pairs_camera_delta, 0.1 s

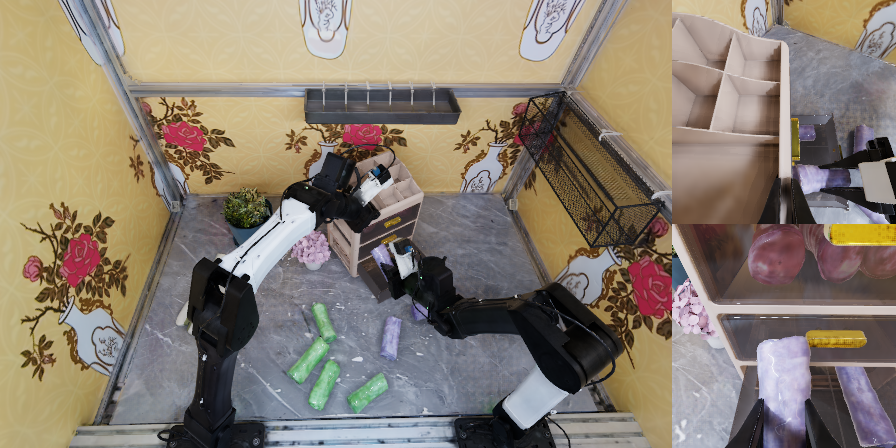R 137 106 922, -49 -37 79, 85 -40 33, 26. L 93 -25 850, 67 12 73, 50 66 -56, 8. Camera 885, 1 -65 -76

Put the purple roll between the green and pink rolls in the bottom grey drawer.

R: position x=+0 y=+9 z=+2 rotation rx=+0.5 ry=-0.9 rz=+0.8 grip=-26 | L: position x=-1 y=-4 z=+7 rotation rx=+0.4 ry=-1.6 rz=-1.9 grip=-8
